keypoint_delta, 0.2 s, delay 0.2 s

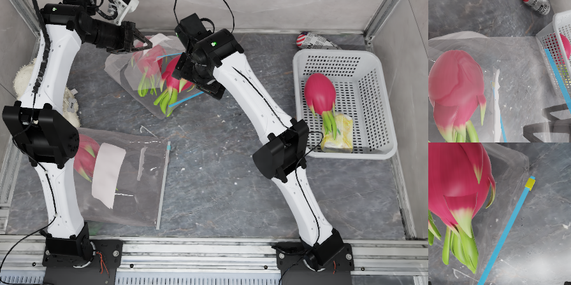R -38 751 486, -19 94 27, 90 28 -35, 92. L -170 686 563, 75 62 24, 66 -65 -38, 2. Camera 909, 1 92 38, 100 -1 0

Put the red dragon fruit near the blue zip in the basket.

R499508501499503498508501494 L500493497497503502503497499
